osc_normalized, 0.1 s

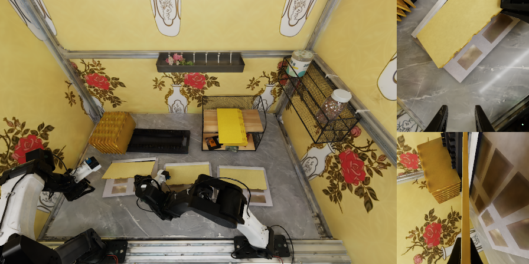R 262 195 84, 70 65 -30, -37 -3 -93, 4. L 204 353 147, 28 -23 -93, -69 -72 -4, 31. Camera -76 -70 799, 64 -1 -77, -3 -100 -1

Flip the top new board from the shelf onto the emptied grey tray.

[0.020, 0.003, -0.031, 0.003, 0.037, 0.001, 1.00, 0.000, 0.000, 0.000, 0.000, 0.000, 0.000, 0.27]
